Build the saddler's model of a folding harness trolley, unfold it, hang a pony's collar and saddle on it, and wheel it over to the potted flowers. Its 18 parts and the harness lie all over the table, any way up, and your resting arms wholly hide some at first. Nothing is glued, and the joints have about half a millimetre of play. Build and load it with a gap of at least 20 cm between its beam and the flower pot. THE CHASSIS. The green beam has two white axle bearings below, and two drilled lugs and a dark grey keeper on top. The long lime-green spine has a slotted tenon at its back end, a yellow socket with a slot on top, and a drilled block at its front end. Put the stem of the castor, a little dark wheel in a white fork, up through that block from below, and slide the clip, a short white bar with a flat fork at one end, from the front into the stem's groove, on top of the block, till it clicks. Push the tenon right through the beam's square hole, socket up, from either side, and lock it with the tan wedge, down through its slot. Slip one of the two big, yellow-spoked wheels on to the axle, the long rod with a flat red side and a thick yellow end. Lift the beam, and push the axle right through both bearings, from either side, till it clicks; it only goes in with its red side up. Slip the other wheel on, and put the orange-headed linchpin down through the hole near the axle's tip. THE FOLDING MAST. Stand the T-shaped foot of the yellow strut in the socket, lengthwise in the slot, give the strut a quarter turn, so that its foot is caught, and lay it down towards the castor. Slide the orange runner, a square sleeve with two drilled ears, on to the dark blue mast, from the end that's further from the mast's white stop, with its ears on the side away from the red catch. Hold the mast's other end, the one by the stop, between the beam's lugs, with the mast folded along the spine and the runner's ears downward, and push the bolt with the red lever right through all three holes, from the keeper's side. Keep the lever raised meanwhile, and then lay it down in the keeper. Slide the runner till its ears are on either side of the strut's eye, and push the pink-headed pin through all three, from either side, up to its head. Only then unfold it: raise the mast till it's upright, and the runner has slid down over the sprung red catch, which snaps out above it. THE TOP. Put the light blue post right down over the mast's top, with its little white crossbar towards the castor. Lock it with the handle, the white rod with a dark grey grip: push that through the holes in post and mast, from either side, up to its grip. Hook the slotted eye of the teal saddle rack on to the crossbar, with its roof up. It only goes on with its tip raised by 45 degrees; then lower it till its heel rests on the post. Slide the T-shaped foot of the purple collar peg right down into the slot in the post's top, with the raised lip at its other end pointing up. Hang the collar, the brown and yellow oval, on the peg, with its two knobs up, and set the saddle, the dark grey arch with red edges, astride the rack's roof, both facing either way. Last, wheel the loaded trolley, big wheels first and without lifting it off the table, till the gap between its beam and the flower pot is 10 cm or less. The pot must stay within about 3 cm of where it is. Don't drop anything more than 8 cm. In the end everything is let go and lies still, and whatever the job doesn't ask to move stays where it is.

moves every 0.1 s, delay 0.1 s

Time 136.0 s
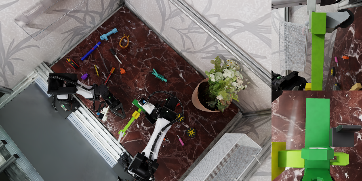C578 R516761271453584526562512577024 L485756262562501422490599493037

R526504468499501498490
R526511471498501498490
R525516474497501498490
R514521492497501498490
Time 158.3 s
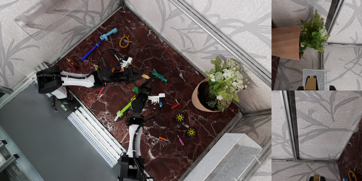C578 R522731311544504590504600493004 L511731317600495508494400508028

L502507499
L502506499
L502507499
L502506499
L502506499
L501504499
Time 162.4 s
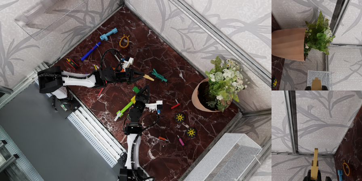C578 R518733300540506592507599490017 L513733317600500508500400505011

R495537479488488493500 L497499497508498516490
R492535479490487493500 L497506497508498517490
R491533479492487494500 L496515498508498519490
R491532478493487494500 L496517498508498519490
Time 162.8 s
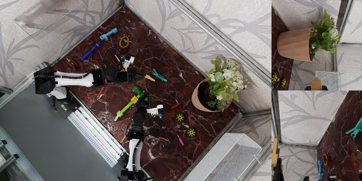C578 R518746294531518594515596477017 L514731316599512509512401497011

R490531477494486494500 L496515498509499519490
R489528477496486495500 L495513498510500519490
R488526477497486495500 L495512498509500518490
R487525477498486495500 L495516497510500519490
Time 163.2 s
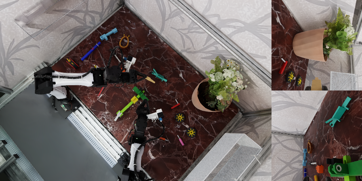C578 R516760286520527594522592469017 L515733315596527511528405489011

R485525476498485495500 L495521497510501521490
R487522479498486496500 L496523498509501520490
R487520481498487497500 L496529498511501522490
R487520484499487497500 L495534497512502525490
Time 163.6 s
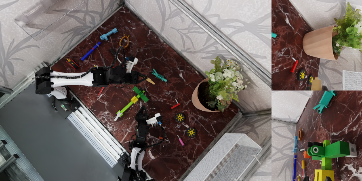C578 R513769278510532594528590467017 L516734313592539512540411480011

R489514488500491498500 L495535496513503527490
R492508493500494499500 L495534497514504528490
R495498498502496499500 L493535498514505528490
R497497499502498499500 L491537498515505529490
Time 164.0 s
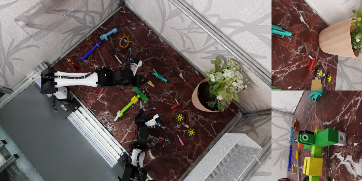C578 R510774275503534594532589467017 L517739311583555513556423468011

R499497499 L489538498515506529490
R500498498 L489538498515507529490
R499499498 L488537498514507529490
R500500498 L487536499514508529490
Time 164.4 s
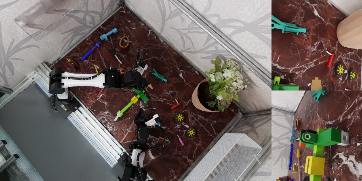C578 R510773275502533594533589468017 L519746309570570516568442454011

L485535499514508529490
L484535499514509529490
L483534500514510529490
L482534500514510530490
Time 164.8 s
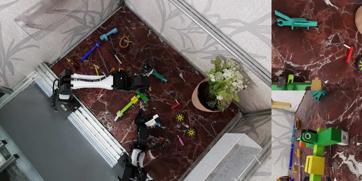C578 R510773275501533595533589469017 L520753307556581519572464442011

L481532502514510529490
L480530502513510528490
L478526503511508524490
L478522505509506521490
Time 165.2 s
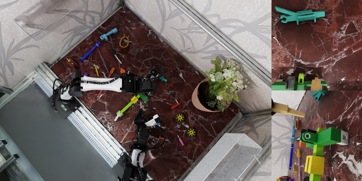C578 R510773275501533595533589469017 L520759306541588522571485431011

L479520505507503516490
L482519505505501512490
L484519504504500509490
L485521503503500508490
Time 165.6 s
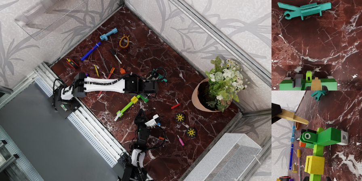C578 R510773275501533595533589469017 L518762306534591525568494427011

L486522503503499508490
L488519502503499506490
L491514502503499505490
L490513503503499505490
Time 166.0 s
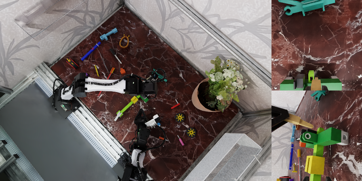C578 R510773275501533595533589469017 L517765306532592525568496427011

L490509503503499505490
L490509504503499505490
L489510504502499505490
L489510504502499505490
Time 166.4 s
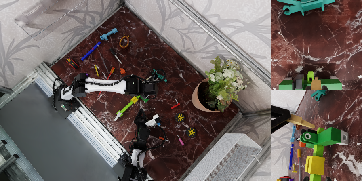C578 R510773275501533595533589469017 L517766306532591525568496427011

L490508503502499505490
L494503503502499503490
L495501502
L496501500
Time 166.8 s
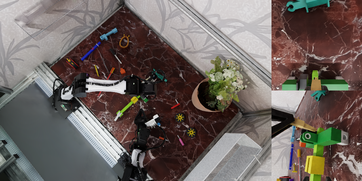C578 R510773275501533595533589469017 L516768307529592527568500427011

L497501500
L498501499
hold
hold
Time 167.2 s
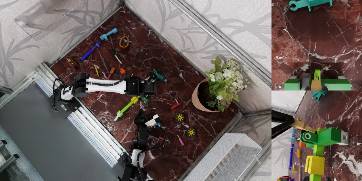C578 R510773275501533595533589469017 L515768307528592527568501427011

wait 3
L500501500
L499501500
L499501499500500498490
L499501499
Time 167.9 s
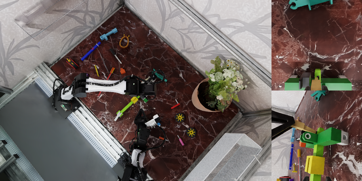C578 R510773275501533595533589469017 L514769307527592527568502427011

L501498498500500496490
L501497499499500496490
L501497498499500496490
L501498498498500496490
